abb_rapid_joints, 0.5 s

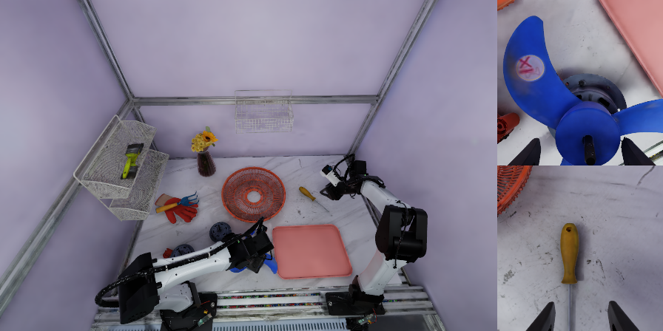R joints -8 105 77 -36 -28 -43, 438 -282 102, 45 41 -79, 67 -75 -1, 47. L joints -64 76 51 -50 -12 -29, 148 77 90, 30 -15 -94, -55 -84 -4, 67. Camera -109 88 906, 66 -1 -75, -1 -100 0
T_ROB_R: MoveAbsJ [-7.9,105.2,77.0,-35.7,-28.3,-42.5], vmax, fine, tool0;
T_ROB_R: g_MoveTo 46.9;
T_ROB_L: MoveAbsJ [-63.8,75.6,51.4,-49.8,-11.7,-29.1], vmax, fine, tool0;
T_ROB_L: g_MoveTo 66.9;

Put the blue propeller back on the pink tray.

T_ROB_R: g_MoveTo 47.6;
T_ROB_L: MoveAbsJ [-64.2,75.2,49.2,-45.9,-12.0,-29.1], vmax, fine, tool0;
T_ROB_L: g_MoveTo 67.5;
